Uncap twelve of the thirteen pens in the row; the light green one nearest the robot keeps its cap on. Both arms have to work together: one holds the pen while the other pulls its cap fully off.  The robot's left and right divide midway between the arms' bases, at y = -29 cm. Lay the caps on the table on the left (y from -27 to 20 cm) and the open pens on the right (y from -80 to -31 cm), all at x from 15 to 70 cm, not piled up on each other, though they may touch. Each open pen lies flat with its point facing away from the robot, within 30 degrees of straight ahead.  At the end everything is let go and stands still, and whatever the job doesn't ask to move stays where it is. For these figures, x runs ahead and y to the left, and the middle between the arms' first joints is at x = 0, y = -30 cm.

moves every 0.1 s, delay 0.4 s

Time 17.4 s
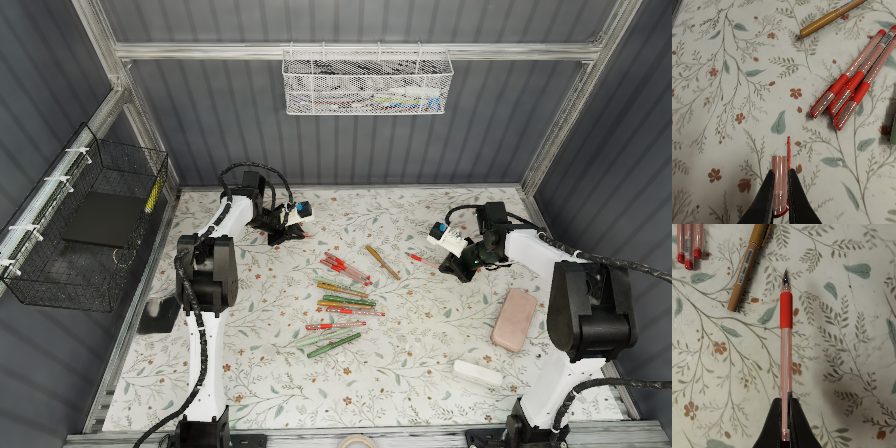C550 R573704391456585528562506578008 L476702420568571520514515402012

R535496507505514500493 L483502521495488496490
R535496507505514500493 L482505520494487495490
R536496508505515500493 L482507521494486495490
R543497510505517500493 L480509525494484495490
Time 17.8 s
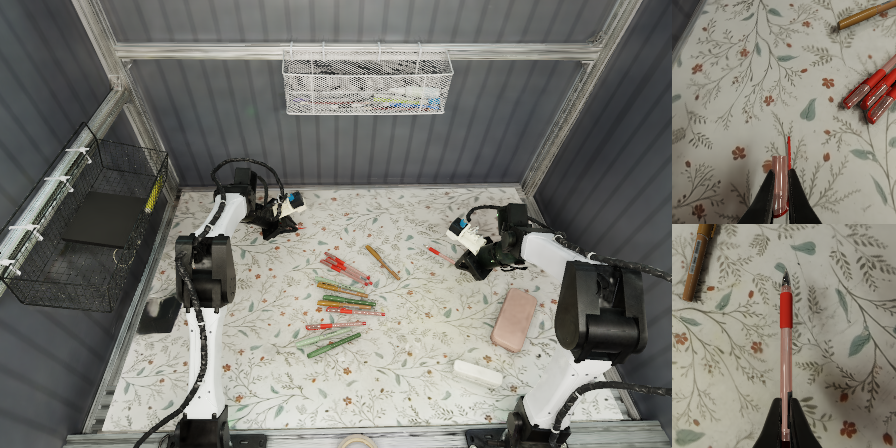C550 R585704395460584537573505569008 L471703427567570526526511404012

R536498507504514500493 L483508519495487496490
R536501507504514500493 L486512515496488496490
R537505508504515500493 L489515513497489497490
R544509509503518501493 L490519514498489497490
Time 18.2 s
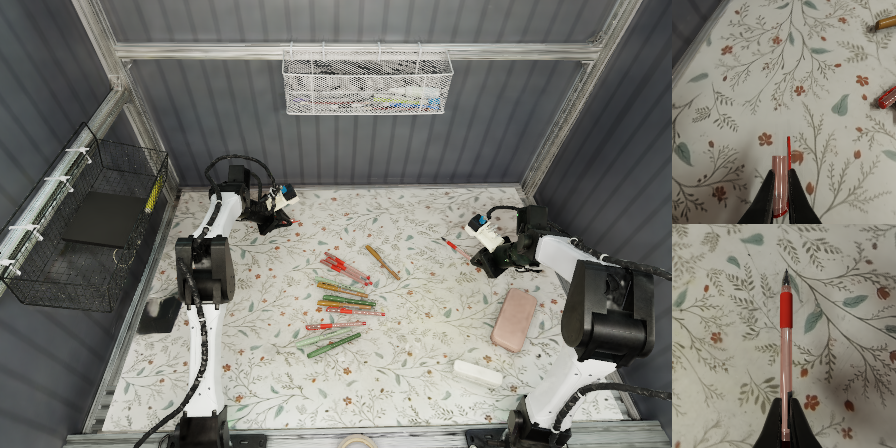C550 R596704398465582545581503558008 L466706434566569530538505408012

R536510505502515501493 L491519511498491498490
R530521504502515501493 L491522508498493499490
R525529505503515500493 L491521506499495500490
R520533503502512500493 L492517505500496500490
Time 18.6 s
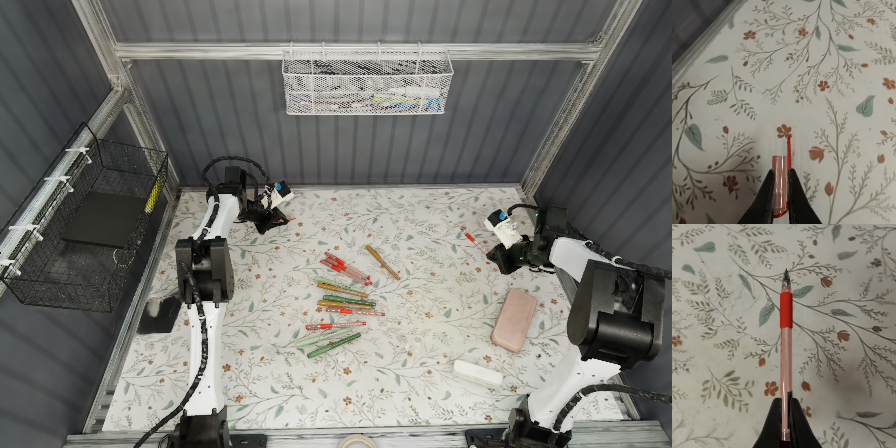C550 R607703401471579553589501546008 L464708437565568534546500411012

R515531502501509499493 L492513504500496500490
R513516502502506498493 L492510504500497501515
R510505503503505497493 L492508504501497501515
R509502501502504498514 L493491503501499501513
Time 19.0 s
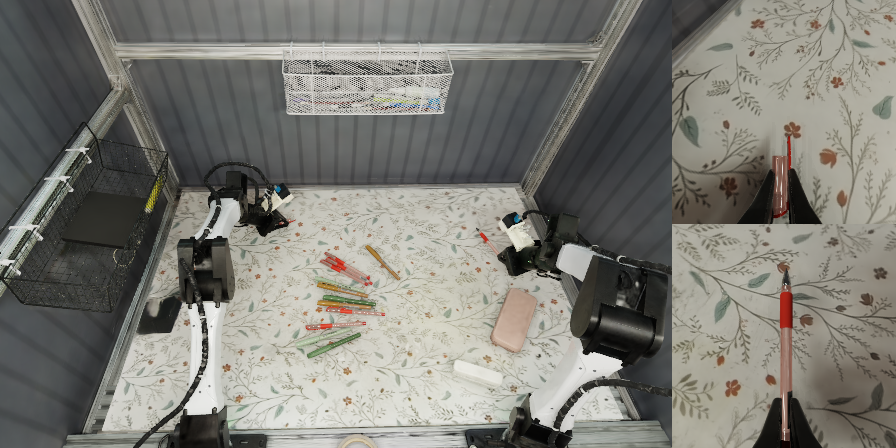C550 R613711402475579557593504536008 L463713438565568535549498413012

R507503498501504498511 L493476501502501501500
R507504497500503499509 L494469499502502501500
R500485495 L499464487504509501500
R493464495500500499500 L504464473504515501500
